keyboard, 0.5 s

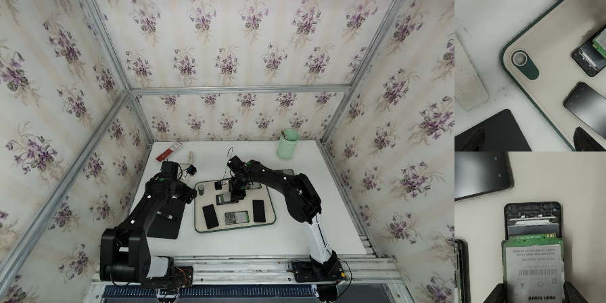R 13 852 460, -36 93 -4, -12 0 99, 50. L -191 771 439, 27 87 41, 83 0 -55, 78. Camera 899, -1 75 67, 100 1 0

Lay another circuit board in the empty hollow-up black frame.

R> a6 f2 s1 x5 L> x1
